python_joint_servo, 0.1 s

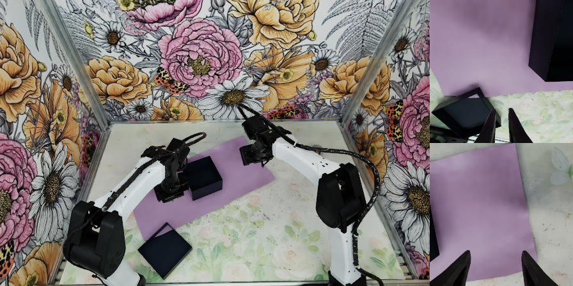R joints 28 121 103 -49 7 12, 452 -87 112, 42 7 -91, 23 -97 3, 58. L joints -22 93 74 -67 -1 -44, 283 195 121, 7 -1 -100, 39 -92 3, 16. Camera -125 61 894, 64 -1 -77, -1 -100 0
right.servo_j([0.492, 2.103, 1.795, -0.856, 0.119, 0.214])
right.gripper.move(0.058)
left.servo_j([-0.376, 1.622, 1.295, -1.176, -0.020, -0.775])
left.gripper.move(0.016)

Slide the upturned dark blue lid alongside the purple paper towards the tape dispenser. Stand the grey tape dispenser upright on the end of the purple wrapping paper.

right.servo_j([0.412, 1.987, 1.676, -0.789, 0.149, 0.207])
right.gripper.move(0.065)
left.servo_j([-0.409, 1.506, 1.188, -1.153, -0.055, -0.787])
left.gripper.move(0.011)
